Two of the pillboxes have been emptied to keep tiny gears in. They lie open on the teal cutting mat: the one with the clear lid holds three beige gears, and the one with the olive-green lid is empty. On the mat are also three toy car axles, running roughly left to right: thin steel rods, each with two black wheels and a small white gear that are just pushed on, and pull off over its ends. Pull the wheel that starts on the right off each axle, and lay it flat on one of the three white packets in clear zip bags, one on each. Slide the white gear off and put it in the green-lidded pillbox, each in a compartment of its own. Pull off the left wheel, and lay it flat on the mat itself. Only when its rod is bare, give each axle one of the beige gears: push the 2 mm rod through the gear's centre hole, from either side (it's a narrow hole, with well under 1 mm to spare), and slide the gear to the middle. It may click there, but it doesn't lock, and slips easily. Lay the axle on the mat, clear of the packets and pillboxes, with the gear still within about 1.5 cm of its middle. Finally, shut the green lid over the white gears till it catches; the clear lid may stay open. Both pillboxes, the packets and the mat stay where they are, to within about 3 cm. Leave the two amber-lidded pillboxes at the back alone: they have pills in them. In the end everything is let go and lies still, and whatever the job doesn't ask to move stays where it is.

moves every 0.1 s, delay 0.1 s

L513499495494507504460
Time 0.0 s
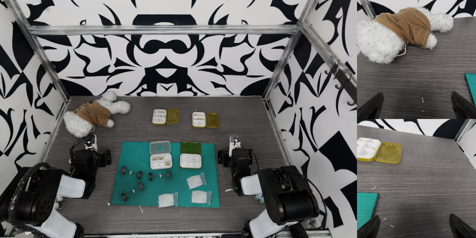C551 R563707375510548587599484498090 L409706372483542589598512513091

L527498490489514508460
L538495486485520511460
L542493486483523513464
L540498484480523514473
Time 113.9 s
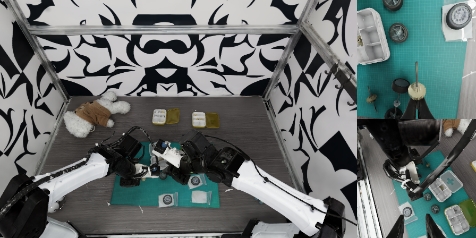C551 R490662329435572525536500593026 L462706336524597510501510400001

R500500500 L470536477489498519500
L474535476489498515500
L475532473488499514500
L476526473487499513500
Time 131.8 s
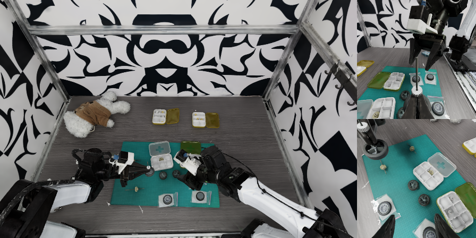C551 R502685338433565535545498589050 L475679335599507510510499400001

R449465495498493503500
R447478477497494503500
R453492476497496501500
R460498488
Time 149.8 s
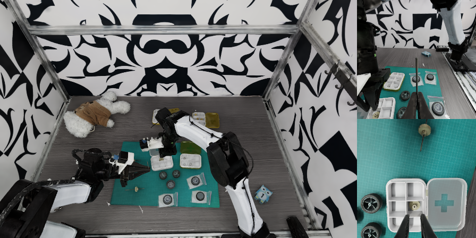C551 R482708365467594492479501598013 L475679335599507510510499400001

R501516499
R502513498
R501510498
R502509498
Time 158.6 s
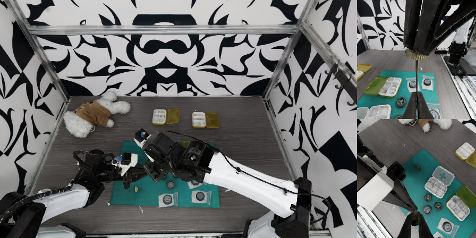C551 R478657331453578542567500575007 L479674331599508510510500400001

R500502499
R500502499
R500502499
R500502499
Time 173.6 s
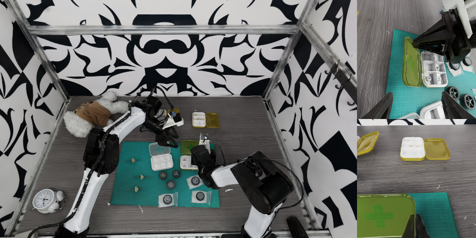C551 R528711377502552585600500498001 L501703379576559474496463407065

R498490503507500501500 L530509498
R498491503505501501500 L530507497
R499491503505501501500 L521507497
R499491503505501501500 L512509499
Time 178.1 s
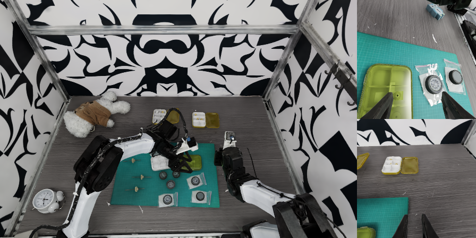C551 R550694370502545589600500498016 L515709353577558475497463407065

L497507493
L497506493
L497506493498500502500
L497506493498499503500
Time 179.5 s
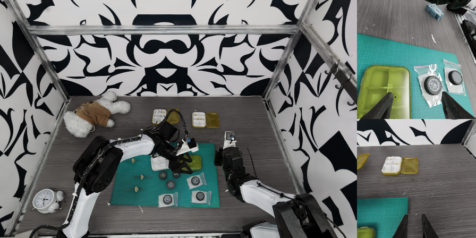C551 R550694370502545589600500498016 L516709352577558475497464407065

L497505499
L498505499
L498504499
L498504499
L498504499
L498504499
L498504499
L498504499
L499489500501497501500
L500473500503495500500
L491460504506492500500
L484448512510489497500
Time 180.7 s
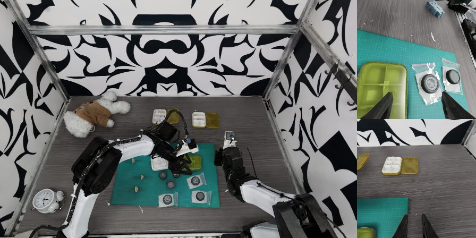C551 R550694370502545589600501498016 L514709349575561475501461408065

L469448526516488493500
L460447536521488489500
L450452545524488487500
L448456549526489487500
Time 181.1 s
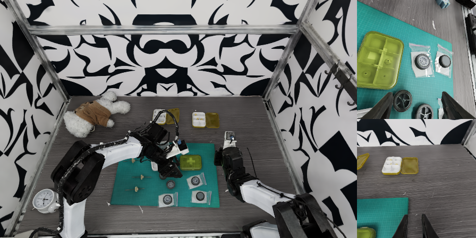C551 R550694370502545589600501498016 L500705347571568483516461409065

L450458547529491487500
L451457546530493487500
L450457546531494488500
L449456548532494489500
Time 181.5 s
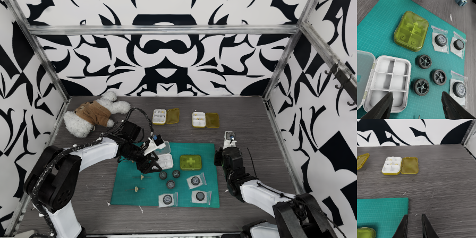C551 R550694370502545589600501498016 L478704353572570499530468410065

L448457546533494490500
L447457544533495491500
L446457544533495491500
L445456544534496492500
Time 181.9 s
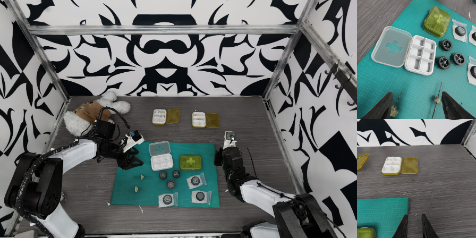C551 R550694370502545589600501498016 L458703359570569516543477412065

L466458536530500492500
L487459529528504493500
L503459524525507494500
L507460523524507494500
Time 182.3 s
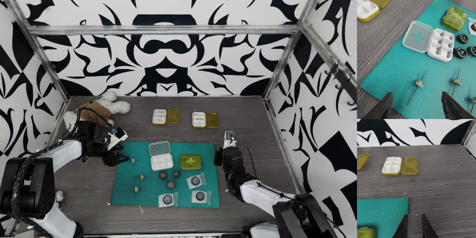C551 R550694370502545589600501498016 L444702364569568526549484414065

L506460523523506494500
L506460523523505493500
L505463523521504494500
L504471521518503495500
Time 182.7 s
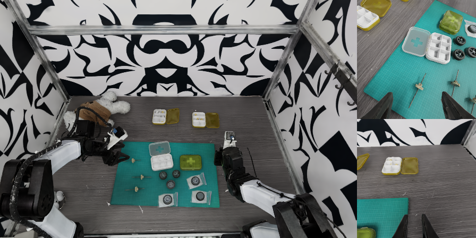C551 R550694370502545589600501498016 L445698365571564529546489412065

L502481518513502497500
L501489514509501498500
L499494510505500499500
L499498506
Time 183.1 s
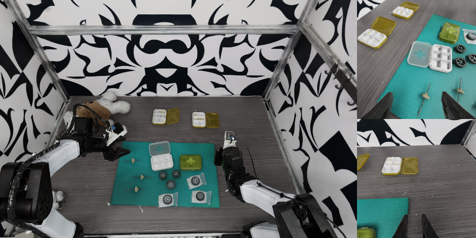C551 R550694370502545589600501498016 L447692368574558534542498410065

L498501503
L498503501
L498503500
L498503500
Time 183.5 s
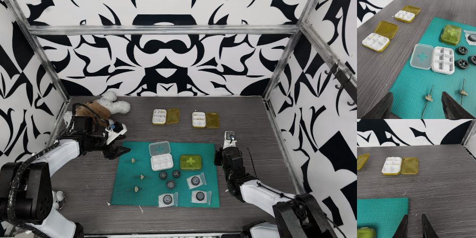C551 R550694370502545589600501498016 L447691370575556535543500409065

L499503500
L499504499
L500504499
L500504499
L500504499
L500503499
L499502499
L499502499
hold
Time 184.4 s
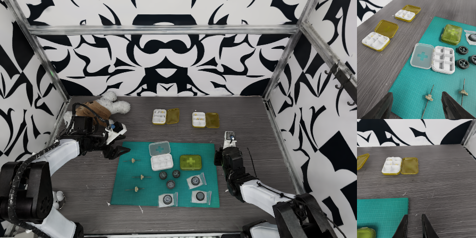C551 R550694370502545589600501498016 L446692369575557535543500410065

hold
hold
hold
hold
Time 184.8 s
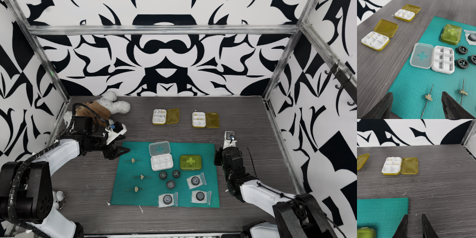C551 R550694370502545589600501498016 L446692369575557535543499410065

hold
hold
hold
hold
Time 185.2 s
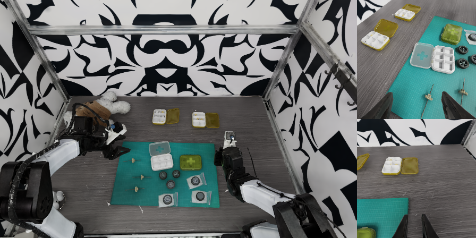C551 R550694370502545589600501498016 L446692369574557535543499410065

hold
hold
hold
hold
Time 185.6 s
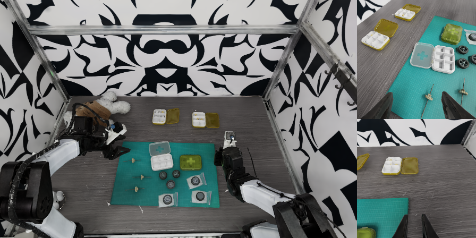C551 R550694370502545589600501498016 L446692369574557535543499410065

done
